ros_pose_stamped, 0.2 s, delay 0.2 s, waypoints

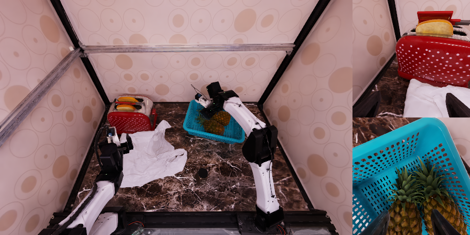R 534 -122 134, 42 15 -89, 68 -70 21, 56. L 338 352 172, 93 27 -26, 26 -96 -6, 89. Camera -53 64 796, 64 0 -77, -1 -100 0
right_pose: {position: {x: 0.5339, y: -0.1217, z: 0.1339}, orientation: {x: 0.893, y: 0.387, z: 0.229, w: 0.016}}
right_gripper: {position: 0.0558}
left_pose: {position: {x: 0.3382, y: 0.3515, z: 0.1721}, orientation: {x: -0.788, y: -0.086, z: -0.601, w: 0.103}}
left_gripper: {position: 0.0886}

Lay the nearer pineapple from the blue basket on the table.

right_pose: {position: {x: 0.5339, y: -0.1234, z: 0.1223}, orientation: {x: 0.896, y: 0.386, z: 0.218, w: 0.017}}
right_gripper: {position: 0.0564}
left_pose: {position: {x: 0.3383, y: 0.3515, z: 0.1722}, orientation: {x: -0.788, y: -0.086, z: -0.601, w: 0.103}}
